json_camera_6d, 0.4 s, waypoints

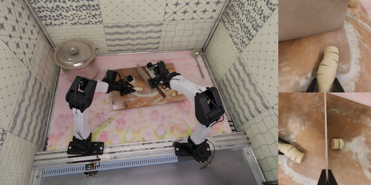R 80 -71 1016, -32 -2 95, 85 -44 28, 3. L -41 -23 1070, 85 11 52, 22 82 -53, 23. Camera 944, 2 -51 -86
{"right": {"position": [0.080, -0.071, 1.016], "rotation": [-0.414, -0.896, -0.157, 0.853, -0.443, 0.276], "gripper": 0.003}, "left": {"position": [-0.041, -0.023, 1.070], "rotation": [0.483, -0.561, -0.672, 0.216, 0.820, -0.530], "gripper": 0.023}}

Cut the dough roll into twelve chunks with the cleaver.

{"right": {"position": [0.077, -0.085, 1.010], "rotation": [-0.398, -0.894, -0.203, 0.855, -0.442, 0.271], "gripper": 0.000}, "left": {"position": [-0.041, -0.023, 1.070], "rotation": [0.483, -0.562, -0.671, 0.216, 0.819, -0.531], "gripper": 0.022}}
